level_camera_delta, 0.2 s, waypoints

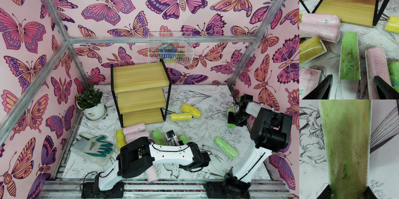R 522 837 499, 7 98 20, 94 0 -33, 39. L 92 766 318, -33 65 69, 91 2 41, 66. Camera 867, -1 77 64, 100 1 0

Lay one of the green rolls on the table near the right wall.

R500500500500500501526 L500499500501500500501
